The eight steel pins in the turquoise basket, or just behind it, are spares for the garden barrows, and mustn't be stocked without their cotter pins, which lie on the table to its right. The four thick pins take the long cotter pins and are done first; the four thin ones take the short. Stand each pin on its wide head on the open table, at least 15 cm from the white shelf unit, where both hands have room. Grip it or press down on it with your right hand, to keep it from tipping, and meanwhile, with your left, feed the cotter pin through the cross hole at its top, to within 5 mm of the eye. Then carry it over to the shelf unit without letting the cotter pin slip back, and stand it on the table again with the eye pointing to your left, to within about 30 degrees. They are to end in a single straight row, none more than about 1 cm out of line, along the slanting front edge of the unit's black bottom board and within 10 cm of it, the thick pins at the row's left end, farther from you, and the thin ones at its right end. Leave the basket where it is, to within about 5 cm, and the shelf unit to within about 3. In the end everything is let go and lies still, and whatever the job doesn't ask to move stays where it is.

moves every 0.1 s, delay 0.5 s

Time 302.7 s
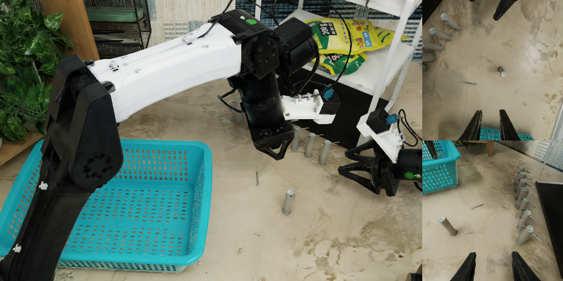C546 R559659385418539541544498590044 L527640379527596508529499404023

R487508472505485505500 L500544508492438509500
R491500482505490505500 L501525508496449506500
R493496489503494504500 L500512508499459505500
R495494493502497504500 L499497507502474502500
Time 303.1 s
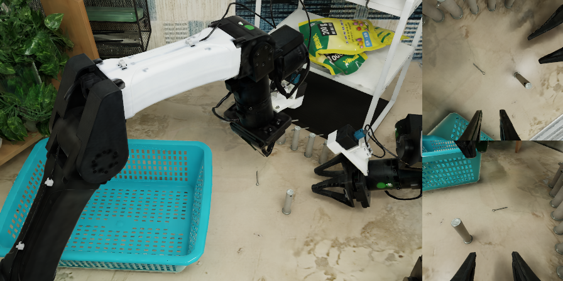C546 R548668380410537524525500597044 L523654385512599507579495438023

R495494495500498504500 L500488508504484500500
R495494495500498504500 L499485507504491499500
R496494496500498503500 L500485508504494499500
R497495497500498503500 L500488508505496499500
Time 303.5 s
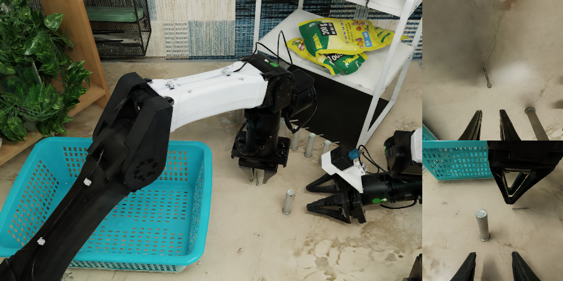C546 R546671375408535515515496599044 L522671386499600499598501480023

R498496498 L501491508505497499500
R499497500 L500499507504498499500
R499498501 L500506508504499499500
R500499502 L500508507504499500500
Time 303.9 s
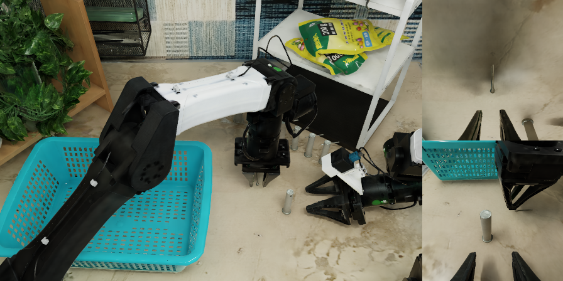C546 R545671374407534515514495599044 L522673386497600497600503496023

R500500503 L501507507505499499500
R501500502 L502502508505499499500
L500500507505499499500
L501495509505499499500
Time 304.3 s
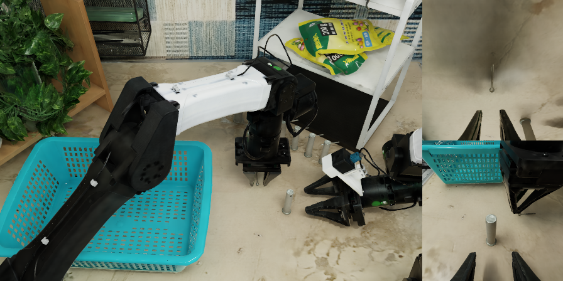C546 R545670373406531513512496599044 L522673386497600497600503498023

L501495508505500499500
L501493508505500499500
L501493508505500499500
L500493507504500499500
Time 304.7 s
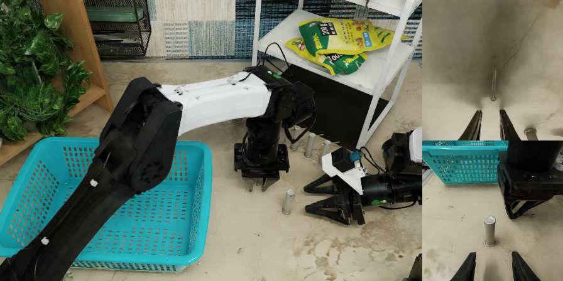C546 R545670374406531513512495599044 L522676386497600497600503498023

L500493505503500499500
L500493503
L500492502
L500492502
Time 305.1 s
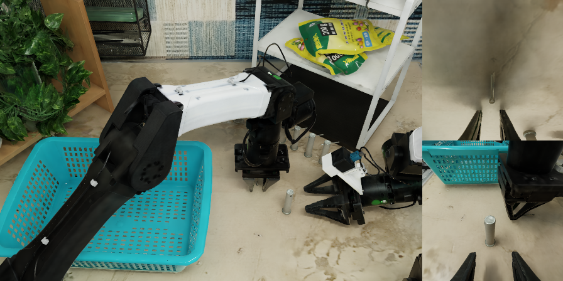C546 R545670374406531513512495599044 L522677386497600497600503498023

L501492502
L501493502
L501496501
hold
